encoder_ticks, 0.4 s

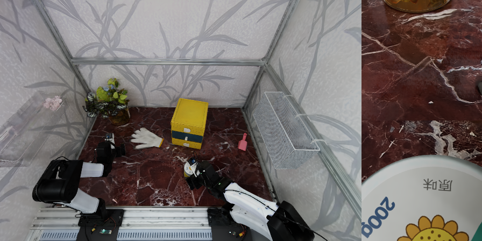R joints 40 54 14 -7 -1 -1, 199 -139 46, 52 44 -73, 64 -77 -1, 91. L joints 0 90 21 38 -9 -2, 370 325 52, 85 14 -52, 14 -99 -4, 91. Camera -122 -65 887, 64 -1 -77, 0 -100 1
2500,2666,2212,1965,2042,2042,91,2049,3067,2287,2476,1947,2025,91

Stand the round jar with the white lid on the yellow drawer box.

2499,2697,2191,2071,2046,2044,91,2049,3067,2287,2476,1947,2025,91
